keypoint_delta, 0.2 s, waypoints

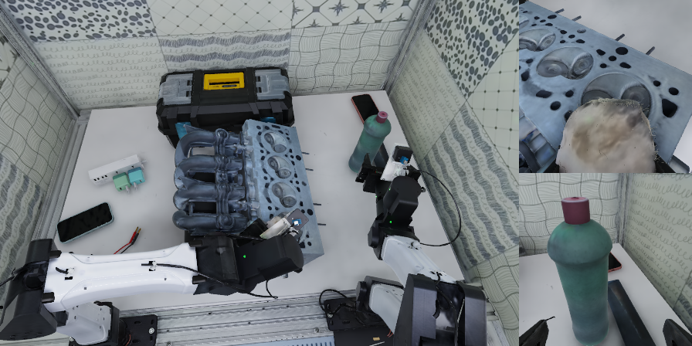R 318 664 448, 20 17 97, 98 0 -20, 87. L 23 652 241, 31 71 63, 67 30 -68, 56. Camera 826, -1 85 53, 100 1 0

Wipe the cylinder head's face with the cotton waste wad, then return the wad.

R500500499496502501505500499 L495503500498496504506500496
